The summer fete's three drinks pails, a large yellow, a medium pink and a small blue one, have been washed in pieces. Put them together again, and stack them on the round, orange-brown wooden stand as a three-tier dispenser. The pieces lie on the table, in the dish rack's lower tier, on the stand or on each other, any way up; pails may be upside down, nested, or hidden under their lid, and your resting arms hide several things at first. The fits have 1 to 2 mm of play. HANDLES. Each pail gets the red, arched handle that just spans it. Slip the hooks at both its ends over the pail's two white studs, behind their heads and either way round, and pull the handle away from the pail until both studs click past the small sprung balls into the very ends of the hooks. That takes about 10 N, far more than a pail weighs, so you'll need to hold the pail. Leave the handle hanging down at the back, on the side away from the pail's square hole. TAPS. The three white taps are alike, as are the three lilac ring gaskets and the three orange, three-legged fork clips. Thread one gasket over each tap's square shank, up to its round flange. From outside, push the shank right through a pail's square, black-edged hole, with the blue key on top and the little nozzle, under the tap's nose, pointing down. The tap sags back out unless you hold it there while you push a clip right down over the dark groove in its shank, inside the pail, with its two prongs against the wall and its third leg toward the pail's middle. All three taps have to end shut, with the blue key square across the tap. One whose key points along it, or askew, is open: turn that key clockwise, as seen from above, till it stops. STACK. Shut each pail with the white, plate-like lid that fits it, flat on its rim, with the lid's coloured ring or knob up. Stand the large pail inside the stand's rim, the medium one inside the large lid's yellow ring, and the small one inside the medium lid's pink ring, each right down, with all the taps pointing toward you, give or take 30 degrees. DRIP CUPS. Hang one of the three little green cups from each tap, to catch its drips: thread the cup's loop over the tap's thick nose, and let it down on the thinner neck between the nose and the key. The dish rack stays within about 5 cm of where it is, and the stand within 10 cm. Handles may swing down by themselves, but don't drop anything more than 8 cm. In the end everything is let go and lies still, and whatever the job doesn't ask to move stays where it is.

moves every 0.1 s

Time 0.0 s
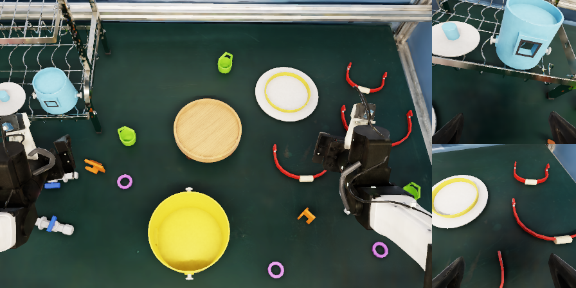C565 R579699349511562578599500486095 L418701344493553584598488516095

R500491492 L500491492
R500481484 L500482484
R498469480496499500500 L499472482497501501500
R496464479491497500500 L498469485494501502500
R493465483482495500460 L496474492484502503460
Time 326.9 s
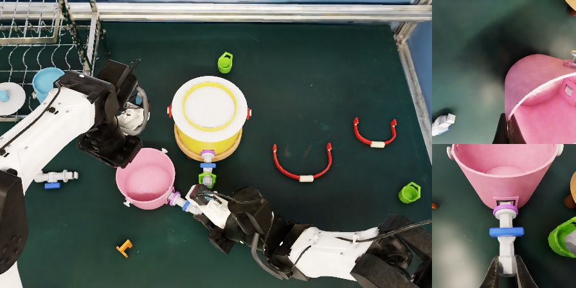C565 R500710310432562539550500587018 L461700332509599495587490452003

R494501503
R493500504
R493500504
R496500503
R498500501
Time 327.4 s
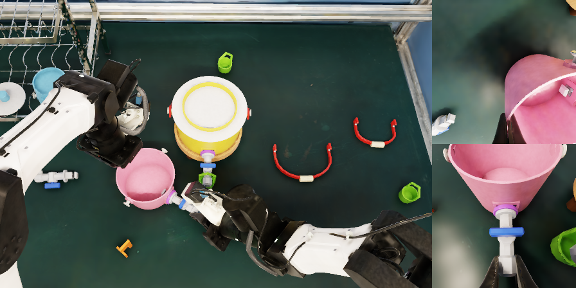C565 R499711311432563538550500587018 L461700332509599495587490452003

R498499501
R498499501
R498499501
R498499501
R498499501
R498499501
R498499501
R499499501
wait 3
L500499499
L499497498
L500497499500500500528
L500497499500500500528
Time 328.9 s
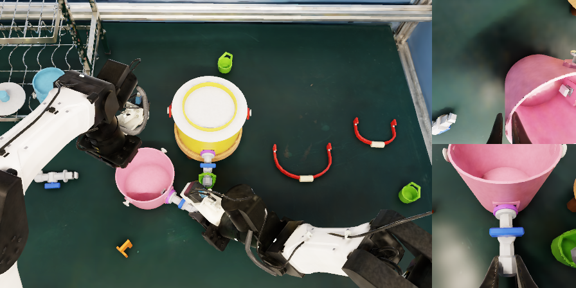C565 R498711311433563539550501587018 L461701332508600495587490452020

L500497500500500500519
L501496500
L501495500
L500494500
L500485500
L499477501
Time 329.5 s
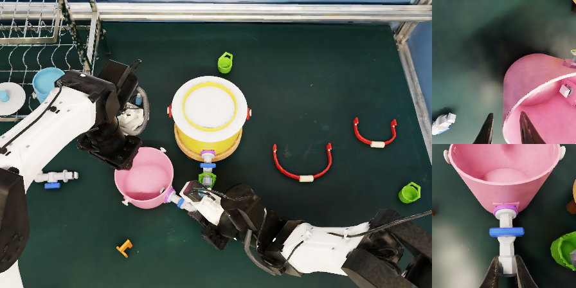C565 R498711311432563539550500587018 L461700332508600494587490452029

L498469501
L497466499
L499470489502501500500
L501472481503502500500
L504477468505503500490
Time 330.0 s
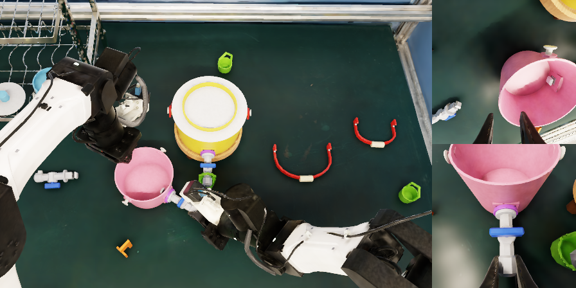C565 R498711311432563539550500587018 L461692332508600495587490452029

L507481458506504500490
L506487461506503501494
L505492465508502500500
L503496467509502499500
L501499463510502499500
